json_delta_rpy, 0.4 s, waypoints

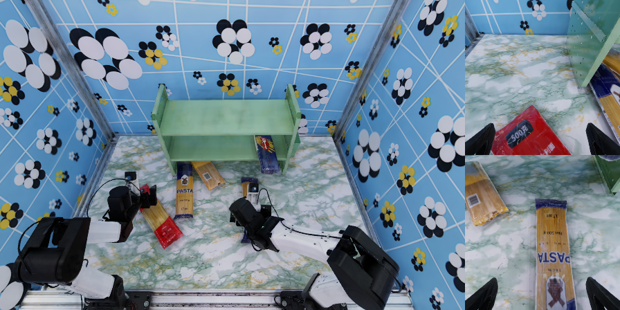R 293 -112 93, 76 5 -65, 0 -100 -8, 92. L 381 301 84, 90 0 -43, 1 -100 2, 93. Camera -115 -54 886, 64 0 -77, 0 -100 0

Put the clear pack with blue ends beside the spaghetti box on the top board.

{"right": {"position": {"x": -16.7, "y": -18.9, "z": -27.2}, "rotation": {"roll": -5.6, "pitch": 4.6, "yaw": -0.3}}, "left": {"position": {"x": 0.1, "y": 0.0, "z": 0.2}}}
